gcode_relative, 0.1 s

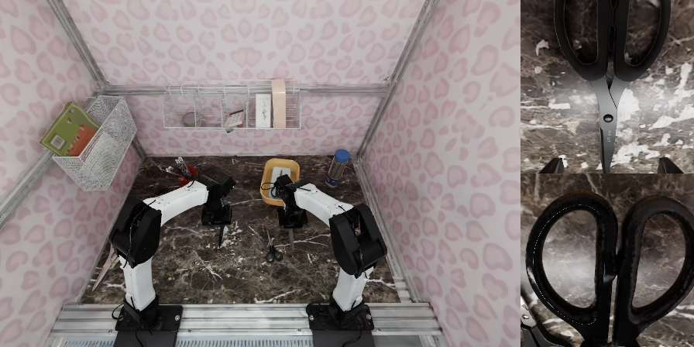R 290 -168 72, -1 0 -100, 6 -100 0, 16. L 309 108 64, -2 -1 -100, 3 -100 1, 56. Camera -113 -59 885, 64 1 -77, 0 -100 -1

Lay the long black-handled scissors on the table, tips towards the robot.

T1 G91 G1 X-0.4 Y0.3 Z-7.0 A0.0 B0.0 C0.0 S0.0
T2 G91 G1 X0.0 Y0.0 Z0.0 A0.0 B0.0 C0.0 S56.6
